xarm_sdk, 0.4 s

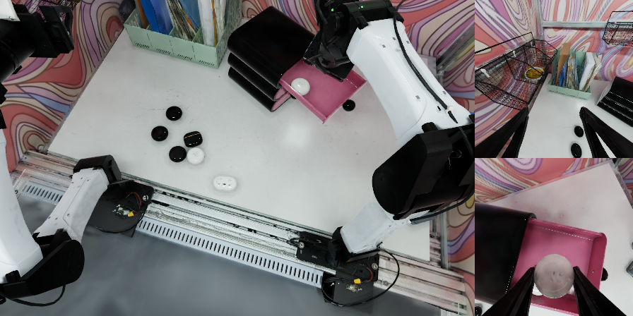R 403 -154 210, 52 -11 -84, -30 -95 -7, 51. L 198 362 387, 93 23 -27, 24 -97 0, 72. Camera -96 -66 696, 38 10 -92, 28 -96 0
right.set_servo_cartesian([403.3, -154.4, 209.5, -175.5, -32.1, -19.8])
right.set_gripper_position(450)
left.set_servo_cartesian([198.2, 362.2, 386.8, 179.3, -74.1, 14.7])
left.set_gripper_position(638)

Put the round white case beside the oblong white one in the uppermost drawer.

right.set_servo_cartesian([453.7, -166.3, 199.2, -171.1, -32.9, -22.4])
right.set_gripper_position(235)
left.set_servo_cartesian([198.2, 362.2, 386.8, 179.2, -74.0, 14.8])
left.set_gripper_position(639)
